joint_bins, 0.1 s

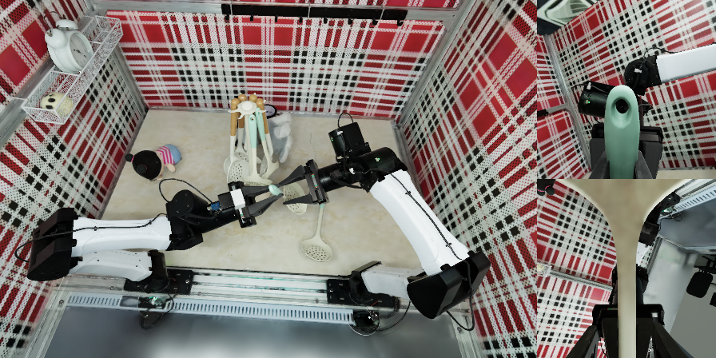R joints 28 69 73 -63 -61 102, 152 -62 312, -17 90 -41, -88 -33 -35, 40. L joints -68 62 31 55 8 19, 115 -36 374, 22 -89 40, -86 -37 -35, 19. Camera -196 -35 885, 56 3 -83, 6 -100 1

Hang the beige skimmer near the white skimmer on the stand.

118 134 136 110 132 104 113 133 113 122 115 133 124 0
